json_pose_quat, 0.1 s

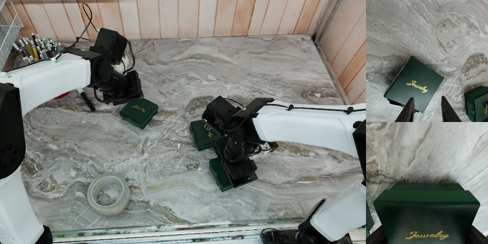R 193 -145 35, 2 4 -100, -95 -31 -3, 84. L 408 102 97, 35 -32 -88, 2 -94 34, 34. Camera -110 1 719, 56 -4 -83, -6 -100 1
{"right": {"position": [0.193, -0.145, 0.035], "rotation": [0.021, -0.810, 0.586, 0.002], "gripper": 0.084}, "left": {"position": [0.408, 0.102, 0.097], "rotation": [0.171, 0.969, 0.039, 0.173], "gripper": 0.034}}

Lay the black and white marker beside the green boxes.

{"right": {"position": [0.188, -0.154, 0.028], "rotation": [-0.003, -0.808, 0.589, -0.003], "gripper": 0.080}, "left": {"position": [0.444, 0.185, 0.109], "rotation": [0.041, 0.944, 0.142, 0.296]}}
